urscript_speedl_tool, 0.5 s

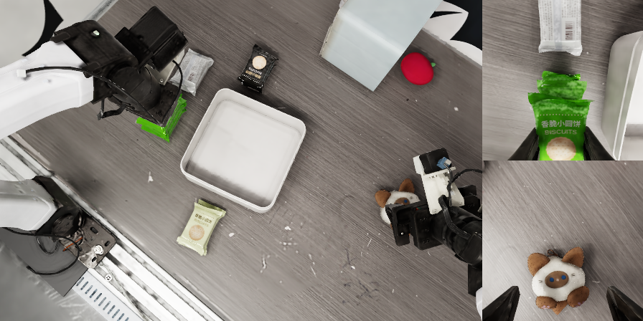R 302 686 97, -12 87 48, 96 -2 27, 85. L -148 672 268, 6 99 15, 90 1 -43, 38. Camera 763, 0 97 24, 100 0 0

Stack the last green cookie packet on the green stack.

speedl(in_tool([0.000, -0.001, 0.000, 0.00, 0.01, -0.01]), a=5) # right
rq_move(0) # right
speedl(in_tool([0.000, 0.000, -0.001, 0.00, 0.00, -0.01]), a=5) # left
rq_move(148) # left
